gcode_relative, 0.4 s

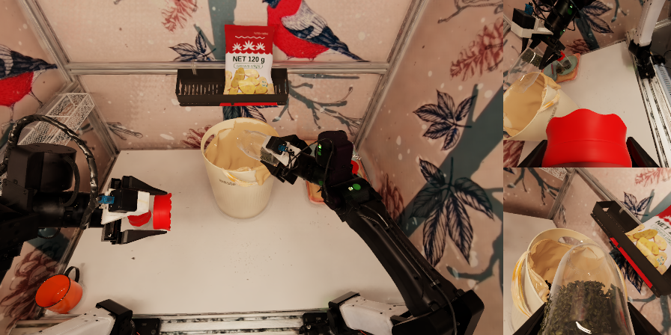R 340 -113 381, 71 67 -23, 66 -51 55, 65. L 131 124 431, 24 -84 -48, -91 -2 -42, 66. Camera -127 -40 841, 67 -3 -74, -3 -100 1

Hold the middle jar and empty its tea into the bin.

T1 G91 G1 X25.2 Y11.7 Z12.0 A-12.4 B3.6 C2.1 S24.9
T2 G91 G1 X0.0 Y0.0 Z0.0 A0.0 B0.0 C0.0 S25.6
